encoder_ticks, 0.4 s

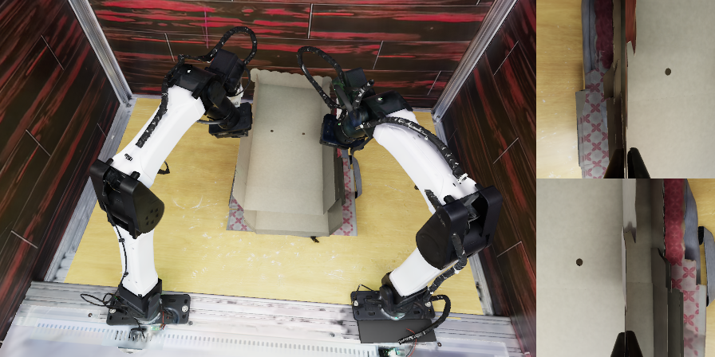R joints 20 91 91 -61 -1 30, 357 -160 235, 43 19 -88, -10 -96 -25, 2. L joints -31 112 122 -76 7 -29, 376 61 248, 26 -31 -91, -9 -95 29, 2. Camera -173 2 889, 54 0 -84, -2 -100 -1
2279,3086,3081,1349,2033,2391,2,1697,3326,3433,1184,2131,1715,2

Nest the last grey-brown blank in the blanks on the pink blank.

2240,3082,3068,1348,2001,2358,0,1674,3373,3480,1169,2119,1694,0
